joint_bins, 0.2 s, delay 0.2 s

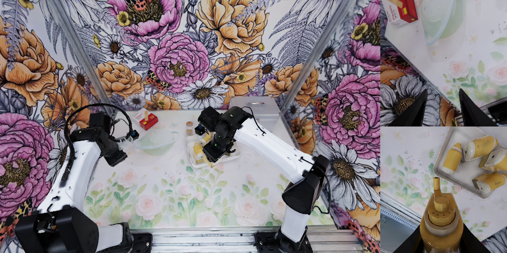R joints 43 111 112 -84 0 1, 280 -43 207, 9 9 -99, 66 -75 -1, 48. L joints 10 80 72 -62 0 60, 301 358 188, 33 6 -94, -72 -63 -29, 57. Camera -62 58 798, 65 -1 -76, -1 -100 0

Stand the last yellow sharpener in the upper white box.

119 136 140 128 127 148 83 128 128 128 128 128 128 157
